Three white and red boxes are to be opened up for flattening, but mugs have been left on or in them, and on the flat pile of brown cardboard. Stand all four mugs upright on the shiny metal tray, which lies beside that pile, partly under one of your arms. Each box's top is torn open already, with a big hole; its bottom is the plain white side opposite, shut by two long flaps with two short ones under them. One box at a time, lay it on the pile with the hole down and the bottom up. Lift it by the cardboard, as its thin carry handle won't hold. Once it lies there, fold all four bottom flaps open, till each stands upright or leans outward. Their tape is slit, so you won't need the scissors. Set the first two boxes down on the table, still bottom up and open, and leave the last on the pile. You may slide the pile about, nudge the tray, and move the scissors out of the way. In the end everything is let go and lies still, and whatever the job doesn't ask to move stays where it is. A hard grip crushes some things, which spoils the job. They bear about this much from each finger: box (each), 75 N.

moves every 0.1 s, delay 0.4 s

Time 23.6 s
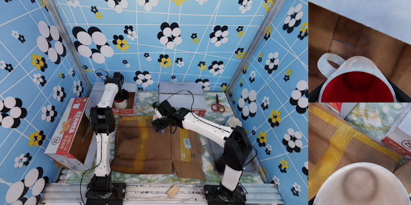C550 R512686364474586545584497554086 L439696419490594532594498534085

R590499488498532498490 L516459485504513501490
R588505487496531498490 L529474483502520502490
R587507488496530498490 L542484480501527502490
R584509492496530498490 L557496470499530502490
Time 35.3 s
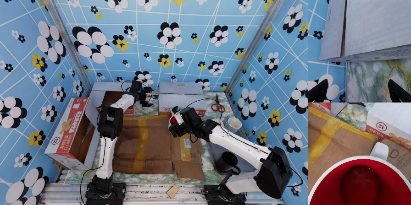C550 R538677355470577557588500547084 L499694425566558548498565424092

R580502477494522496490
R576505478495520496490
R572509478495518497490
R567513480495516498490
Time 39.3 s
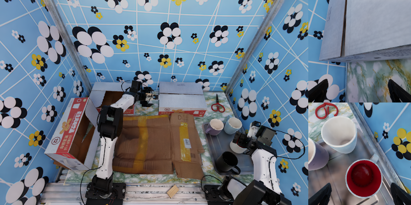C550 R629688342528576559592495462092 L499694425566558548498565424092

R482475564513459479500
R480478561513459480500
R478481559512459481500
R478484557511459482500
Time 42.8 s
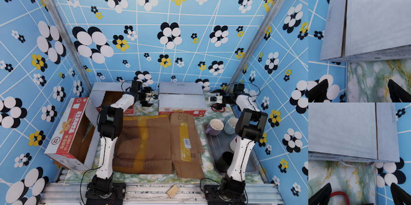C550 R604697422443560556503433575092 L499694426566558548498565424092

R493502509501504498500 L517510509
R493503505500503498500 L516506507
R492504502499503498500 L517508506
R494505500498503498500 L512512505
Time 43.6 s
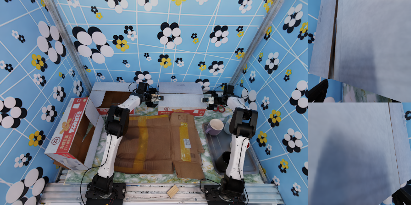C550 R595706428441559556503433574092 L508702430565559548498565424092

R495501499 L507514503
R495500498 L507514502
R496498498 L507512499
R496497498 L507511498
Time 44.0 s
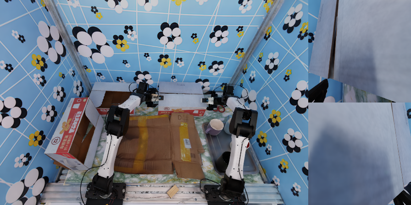C550 R595707428442559556504434575092 L508702431564559549499565424092

R496497498 L507510498
R496498498 L506510498
R496498498 L507509497
R496498498 L506508496
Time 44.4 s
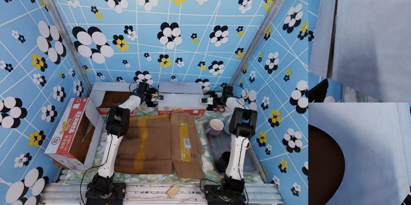C550 R595707428444561556504434575092 L508703432564559550499565424092

R496498498 L506508496
R496497499 L506507496
R496497499 L506507496
R497497499 L506507496
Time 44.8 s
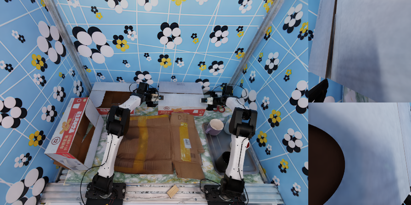C550 R595707428445562556504435575092 L508703432564559550500565424092

R497497499 L506508496
R497497499 L506507496
R497497499 L506507496
R497497499 L506507496
R497497499 L506507496
R497497499 L506507496
R496498500 L506507496
R495498501 L506506496498502500500
R494499501 L507505497498502500500
R493499501 L507504498
R493496500 L507500497
R492492499 L507496496498502500500
R492486498499499501500 L507489495
R492481497 L507483494
R494477500 L508475495
R495474503502499501500 L510467496502503498500
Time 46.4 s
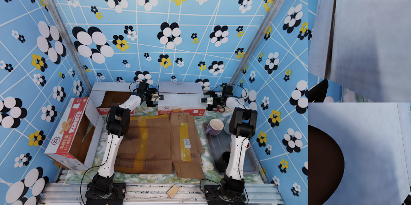C550 R595707427445562556504435575092 L508704433563560549499564423092

R497480505 L512468496502504496500
R498485506503500501500 L513470495503505496500
R499487508504500501500 L513471496504505495500
R500488508504500501500 L514471496504505495500
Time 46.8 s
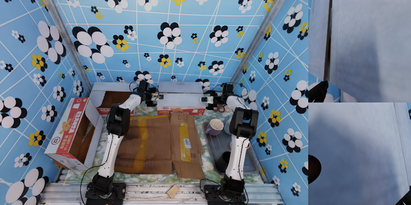C550 R593703426444563554503436577092 L506703433560563549499562421092

R500489509504500501500 L514471496504505495500
R500489509504500501500 L514471496504505495500
R500490508504500501500 L513472496504505495500
R499495506 L513475495503505495500
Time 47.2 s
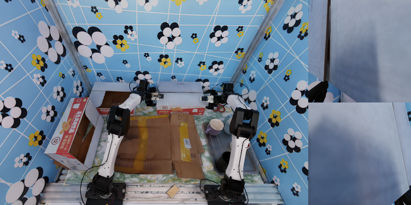C550 R593702425444563553503437578092 L506703433559564549499561421092

R499499503 L512478495503505496500
R499500502 L511479495503505496500
R498501501 L511480495502504496500
R499501501 L510481495502504496500
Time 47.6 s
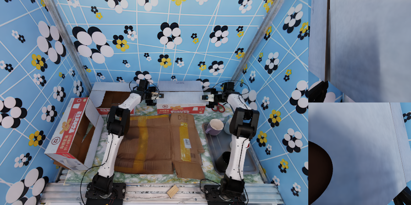C550 R593699427444562555502435576092 L506702433560563549499562422092

R498502500 L509485496502503496500
R496502499 L508492497501502497500
R495502499 L507500497
R494503498 L506504498
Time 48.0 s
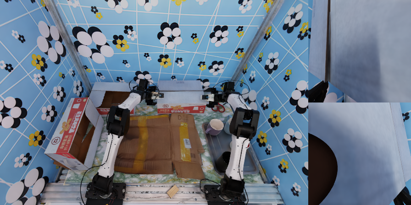C550 R594698427445561556503434575092 L507698433561562549498563423092

R494503498 L506504499
R494503498 L506505498
R494503498 L506505498
R494503498 L506504499
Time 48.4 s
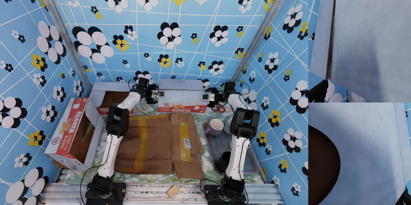C550 R595698428445561557503433574092 L507695433563560549499564423092

R494503498 L505505499
R494503498 L505505499
R494503498 L505504499
R494503498 L505504499
R492495494497499502500 L505497495498501500500
R491486491496499502500 L505489491496501500500
R491474488495499502500 L504478489496501500500
R490462486496499502500 L504468487497501500500
R490456485498499501500 L503464487499501499500
R489456483500499501500 L502465486500500499500
R485465477502499500500 L500473481503500498500
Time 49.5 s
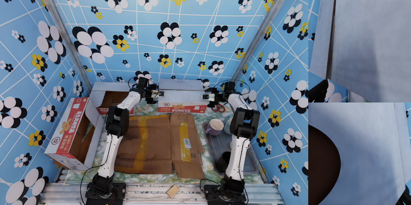C550 R594697427445562556504435576092 L507693432563561548498563422092

R482475473503499500500 L497481477504501498500
R476488461 L491495464503501498500
R472492457502499500500 L487501460503500498500
R468496449 L483508454502500499500
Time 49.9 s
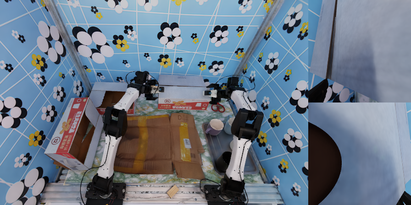C550 R594683424445560558504433574092 L506678428564559549499565424092

R465496447501499500500 L481508453501500499500
R464495446 L479508452
R464496446500499500500 L478509451500500499500
R464499445 L479511449
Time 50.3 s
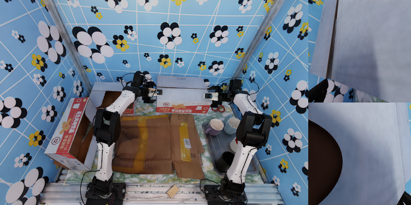C550 R590681412445560558505433574092 L503674415564559549498565424092

R465500445498500501500 L480511448
R466502444498500502500 L481512447498501498500
R467503444497501503500 L481511447497501498500
R468504443497501503500 L482511447497502498500
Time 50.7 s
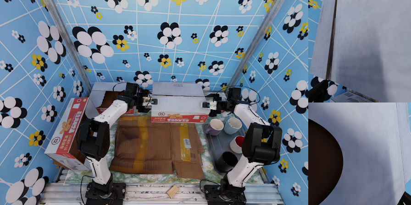C550 R581679391446561558503432574092 L494674394563559550498566425092

R467505442496501504500 L482513444495502498500
R467505441495500504500 L481516442494502498500
R468507441494500504500 L482517440492503497500
R470508441494501504500 L483517438491504496500
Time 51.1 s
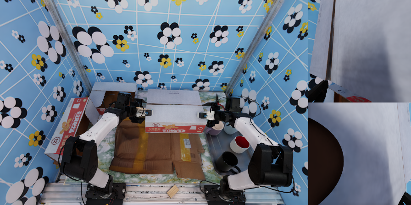C550 R573678373448562559503432573092 L486673376562559551498567426092

R472509441493502504500 L484517437490504495500
R475511448495502504500 L487518442491505494500
R477511456496501504500 L491519449491506493500
R480515474499498505500 L497524469494505493500
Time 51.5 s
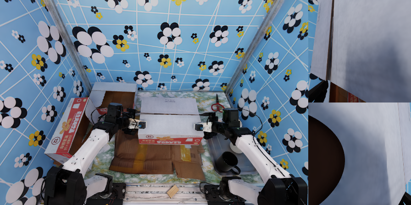C550 R564678354449562560503432573092 L477673357559560553497568427092

R482517488502495505500 L502526486496504492500
R486517498503494505500 L506527496496504491500
R486512503505494505500 L506524502496503491500
R487508504506494505500 L507519502497503491500
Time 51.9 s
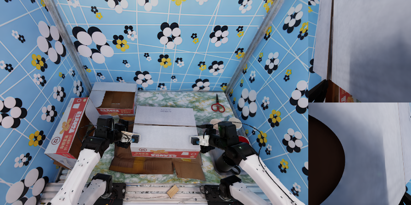C550 R558680338450563559505434575092 L471674342558560554496569428092

R488508502505494505500 L506518500495503492500
R488505502504494505500 L506515499495503492500
R488501501503494505500 L506512498494502492500
R492500498502491504500 L502511495493504492500
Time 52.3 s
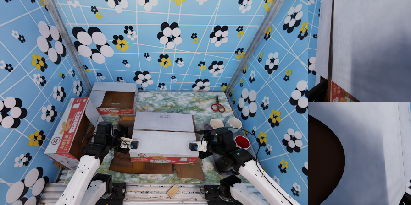C550 R557687336450564558505435576092 L471681341559561553495569427092

R496501495502490504500 L498511492493506492500
R500499494501490504500 L493509492492506492500
R504498493500490503500 L488508493491503494500
R507491492497493502500 L484495493488499497500
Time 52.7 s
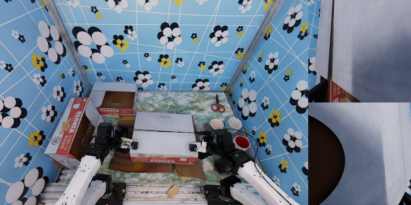C550 R557688336450563559505434575092 L471682341559560554495570428092

R511483493496496499500 L481482493487496500500
R511473496491498500500 L478471503486494503494
R511471498486500501500 L476470512483492505494
R512473500477502504493 L478483522481490506490
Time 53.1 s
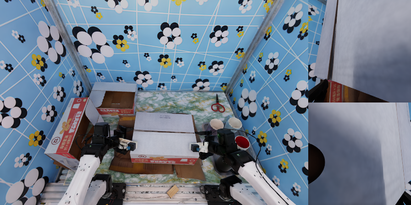C550 R558687334443562554505436577092 L471679339569554547495569428092

R513481500468503504493 L480495527480487507493
R513483501463504505491 L494509525477482509489
R514482501461505506495 L506515524474478510492
R512483500463504506493 L525519519474476511489
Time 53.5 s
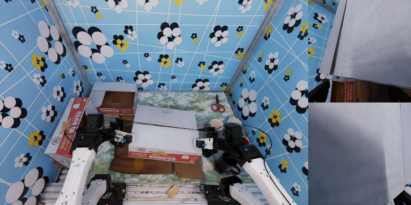C550 R558673334438563547507445583089 L471658342571553546495569428084

R505478496465501510495 L538522518474475510493
R499478504477501511495 L553527508473481507492
R491476513488501514500 L567527499473488503495
R480478508495500518500 L569521491477499497495
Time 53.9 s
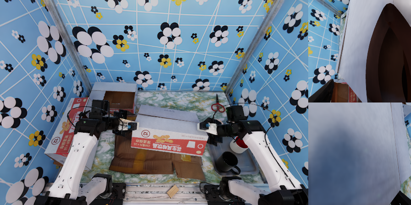C550 R564668339440576525515480597080 L477652348565562544497560420071

R472477504498499521500 L574510487482508490500
R460472501498498530500 L562501494488508484500
R452469498497497535500 L553500504491505483500
R452471498497499534500 L551500507494505482500
